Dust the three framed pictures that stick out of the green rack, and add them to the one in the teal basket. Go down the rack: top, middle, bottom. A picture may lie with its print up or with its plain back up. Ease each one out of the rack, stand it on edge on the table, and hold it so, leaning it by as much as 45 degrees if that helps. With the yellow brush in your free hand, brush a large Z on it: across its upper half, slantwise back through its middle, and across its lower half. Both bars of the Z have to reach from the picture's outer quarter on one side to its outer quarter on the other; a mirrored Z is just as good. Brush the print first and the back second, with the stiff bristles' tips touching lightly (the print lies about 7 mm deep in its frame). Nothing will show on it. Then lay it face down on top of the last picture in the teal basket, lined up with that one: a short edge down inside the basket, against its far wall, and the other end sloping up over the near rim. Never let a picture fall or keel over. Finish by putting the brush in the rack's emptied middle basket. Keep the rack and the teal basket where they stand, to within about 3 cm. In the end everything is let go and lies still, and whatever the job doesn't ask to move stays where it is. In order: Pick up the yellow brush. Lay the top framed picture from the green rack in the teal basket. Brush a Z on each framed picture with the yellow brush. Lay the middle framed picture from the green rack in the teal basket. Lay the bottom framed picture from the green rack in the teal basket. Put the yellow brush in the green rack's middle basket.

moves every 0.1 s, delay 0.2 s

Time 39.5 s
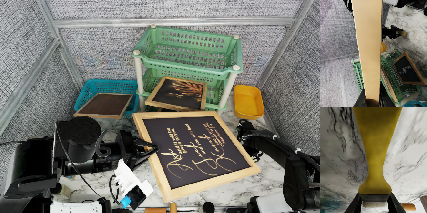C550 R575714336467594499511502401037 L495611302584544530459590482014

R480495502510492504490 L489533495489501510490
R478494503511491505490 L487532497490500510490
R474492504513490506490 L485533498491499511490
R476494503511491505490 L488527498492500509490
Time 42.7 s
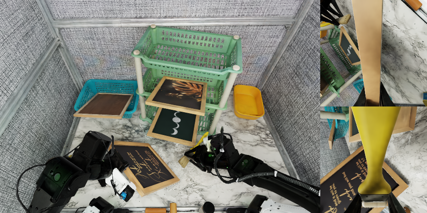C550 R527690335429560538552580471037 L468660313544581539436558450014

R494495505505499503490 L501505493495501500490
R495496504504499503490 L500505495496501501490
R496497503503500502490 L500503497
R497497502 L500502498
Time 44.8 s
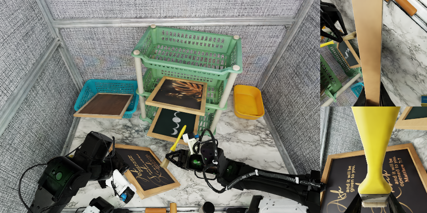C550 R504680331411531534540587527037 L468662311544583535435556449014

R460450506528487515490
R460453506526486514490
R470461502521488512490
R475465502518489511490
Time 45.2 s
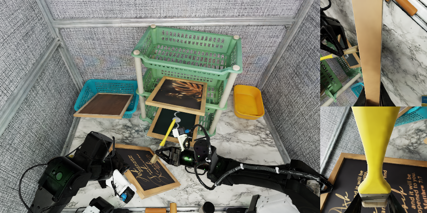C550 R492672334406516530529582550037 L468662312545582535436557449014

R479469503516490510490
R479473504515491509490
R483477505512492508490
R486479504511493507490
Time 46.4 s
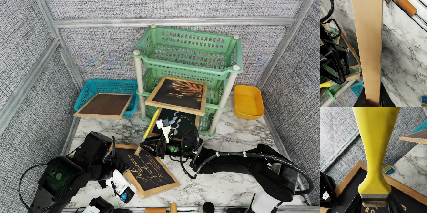C550 R479663338401497516510568573037 L468662311545582535436557449014

R498491500502497502490
R497492500502498502490
R497492501502498502490
R498493501
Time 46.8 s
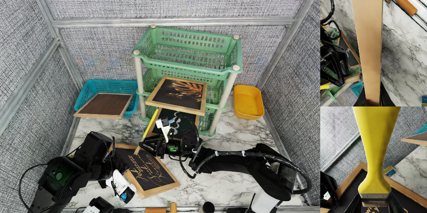C550 R479662338401495515508567574037 L468662311545582535435557449014

R499496501
hold
hold
hold
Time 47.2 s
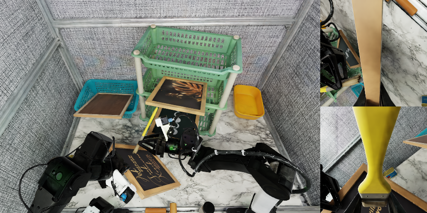C550 R478660338401493514506566575037 L468662311545582535435557449014

hold
R486504504500501499490
R473508509500503498490
R463513512499504497490
R470517504498504497490
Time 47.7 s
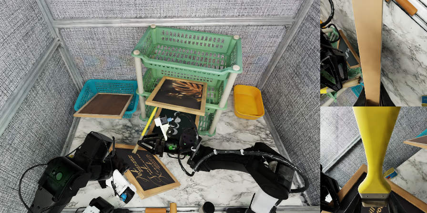C550 R475660340401493514506565575037 L468662311545582535435557449014

R479519497498503497490
R494515491499502497490
R502509488
R513505478502500500490
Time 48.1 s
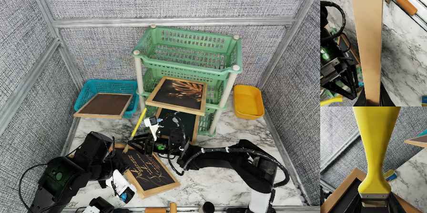C550 R467665340401495514507566575037 L468662311545582535436557449014

R522506466504498500490
R526504457505495500490
R527499452506493500490
R526498450506492501490
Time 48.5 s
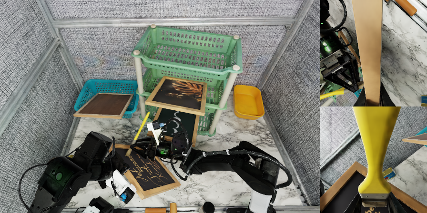C550 R472667335401494516509564577037 L468662311544583535435556449014

R528498449507491501490
R522499457506492501490
R522500458506492500490
R524501457506492500490
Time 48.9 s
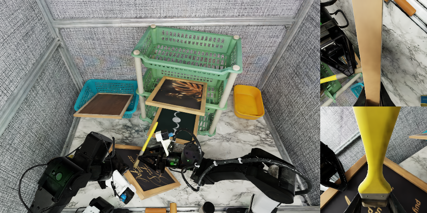C550 R481665323401491510503558581037 L468662311544583534435556448014

R528503452506491500490
R521502461504492500490 L501500502
R519503464504493500490 L501499502
R520504465504494499490 L501499502
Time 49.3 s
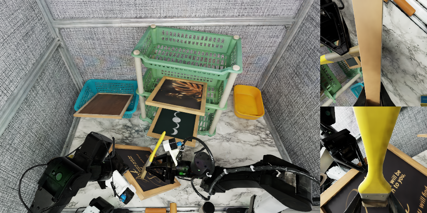C550 R487664313401489505498553585037 L468662311544583534435556449014

R517509474503496498490 L501499502
R510511487501497498490 L501499502
R503520510499503497490 L501499502
R501528523498506497490 L501499502
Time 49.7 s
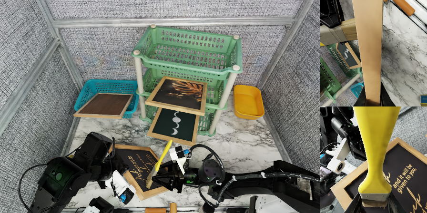C550 R491663307401487501494550587037 L468662311544583534435556449014

R501527520497506496490 L501499502
R501528524497507496490 L501499502
R500527526497508496490 L501499502
R500525523498507496490 L501498502
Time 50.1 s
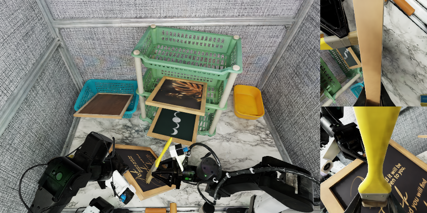C550 R491669313401488506499550586037 L468662311544583534434555449014

R499528528497509496490 L502498501
R498527531497510496490 L502498501
R498523527498509497490 L502498501
R498526530497510496490 L501498502
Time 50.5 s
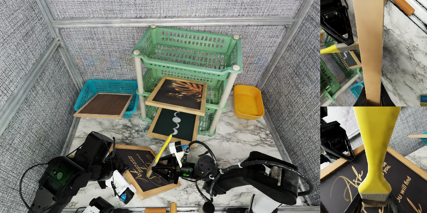C550 R490675322402489514506551586037 L468663311543584534434555448014

R498526531497511496490 L502498502
R498522526498509496490 L502498501
R498525529497510496490 L502498501
R498526532498511496490 L502498502
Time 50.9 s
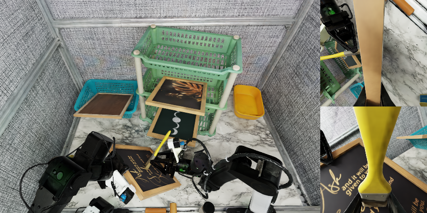C550 R489681332403491523515552584037 L468663311543584534434555448014

R498523528498510496490 L502498501
R499526529497511495490 L502498501
R498527531497512495490 L501498501
R496530536497513495490 L501497501
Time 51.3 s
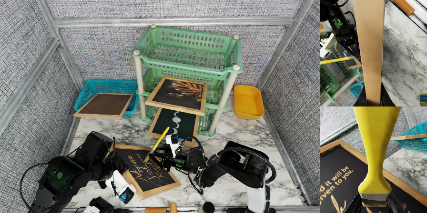C550 R487687340405493531523552582037 L468663311543584534434555448014

R497533537497513494490 L501497501
R499528527497510494490 L501497500
R500523518497508494490 L501498500
R505518503495504494490 L501498500
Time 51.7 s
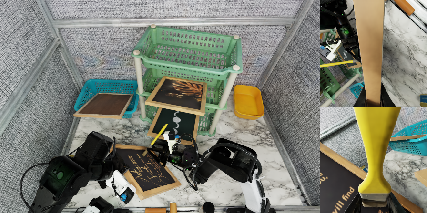C550 R485693350409495540532551579037 L468663311543584534434555448014

R509516494494501493490 L501498500
R517516480490497491490 L501498500
R524516467486493489490 L501498500
R521513466487491490490 L501498500
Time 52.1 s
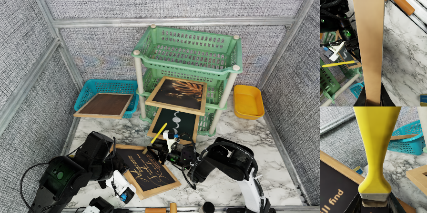C550 R487695351410498543536552578037 L468663311543584534434555448014

R520511463486489491490 L501498500
R522512461484488490490 L501498500
R524514459483488489490 L501498500
R525516456482488489490 L501498500
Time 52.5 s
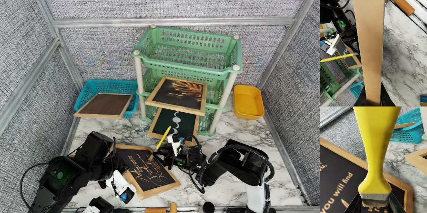C550 R494696341407510535534557575037 L468663311543584534435555448014

R526519455481488488490 L501498500
R525521458481489488490 L501498500
R525522457481489488490
R525523457481489488490
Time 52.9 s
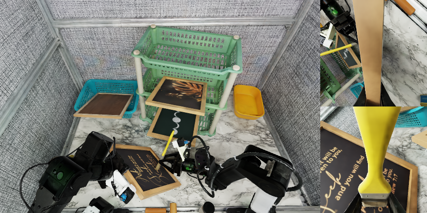C550 R500695332405518525531563572037 L468663311543583534435555448014

R523524462482490488490
R519524468484491489490
R520517481487494491490
R524512490489495492490
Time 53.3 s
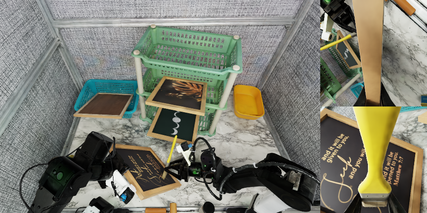C550 R505696325405526516530568567037 L468663311544583534435556449014

R522509493491496493490
R519504496494497495490 L500496500
R516504495495497496490 L500494500501500499490
R515501498496497496490 L501492501
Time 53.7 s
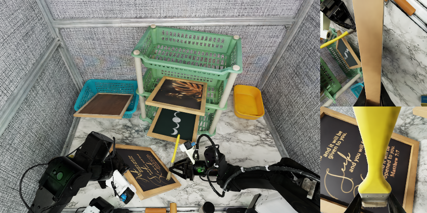C550 R510695325405530513531570564037 L468663311544583534435556449014

R513499499497498497490 L500492500
R510497498498497498490 L500493500501500499490
R508497497498497499490 L500495499
R508497498498498499490 L499495499
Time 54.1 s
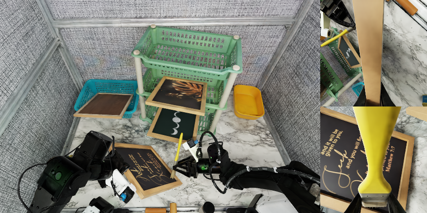C550 R514695327406532512532571563037 L468661312545582535435557449014

R507496498 L499494499
R507495498 L499494499
R505496497 L499497498
R503498495 L499499498
